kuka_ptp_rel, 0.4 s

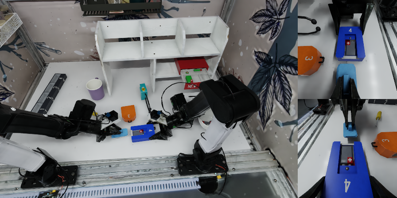R joints 17 89 20 0 -59 -65, 166 -105 25, -6 88 -48, 100 7 0, 70. L joints -40 78 18 16 34 30, 164 42 47, 9 -81 -58, -100 -10 -1, 8. Camera -227 -69 712, 65 -5 -76, -8 -100 -1

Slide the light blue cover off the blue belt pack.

R: GRIP(29.0)
L: PTP_REL {A1 0.14, A2 0.18, A3 0.23, A4 -0.25, A5 0.41, A6 0.44}
L: GRIP(0.0)
